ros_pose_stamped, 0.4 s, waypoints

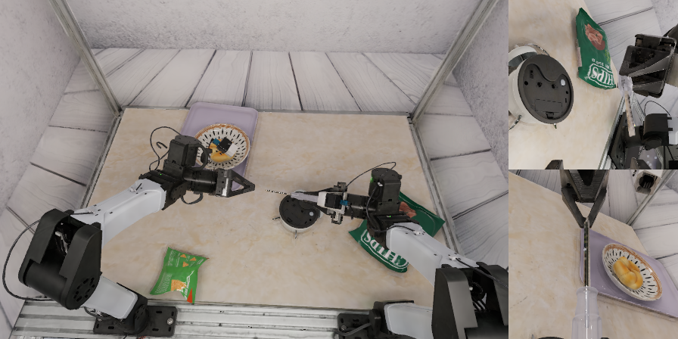R 281 -123 179, 28 93 -22, 86 -14 49, 17. L 296 36 196, 7 -94 -33, -44 -33 83, 39. Camera -96 -1 867, 55 3 -83, 4 -100 0
right_pose: {position: {x: 0.2807, y: -0.1233, z: 0.1787}, orientation: {x: -0.485, y: -0.612, z: -0.580, w: 0.232}}
right_gripper: {position: 0.0170}
left_pose: {position: {x: 0.2959, y: 0.0357, z: 0.1963}, orientation: {x: 0.799, y: -0.167, z: 0.160, w: 0.556}}
left_gripper: {position: 0.0387}

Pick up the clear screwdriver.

right_pose: {position: {x: 0.2753, y: -0.1195, z: 0.1766}, orientation: {x: -0.484, y: -0.614, z: -0.577, w: 0.238}}
right_gripper: {position: 0.0000}
left_pose: {position: {x: 0.2801, y: 0.0380, z: 0.2106}, orientation: {x: 0.771, y: -0.199, z: 0.152, w: 0.586}}
left_gripper: {position: 0.0397}
